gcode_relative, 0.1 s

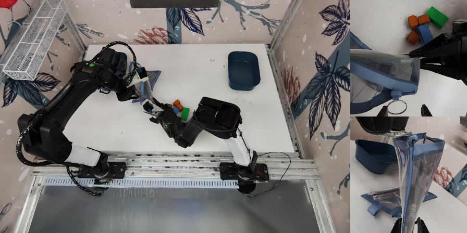R 292 90 118, 85 52 -6, 48 -73 48, 15. L 282 155 197, 25 -43 -87, -91 -40 -6, 34. Camera -198 -36 882, 47 3 -88, 1 -100 -2

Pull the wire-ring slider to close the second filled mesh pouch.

T1 G91 G1 X0.0 Y0.0 Z0.0 A0.0 B0.0 C0.0 S0.0
T2 G91 G1 X0.2 Y-2.1 Z-4.1 A0.0 B0.0 C0.0 S34.7
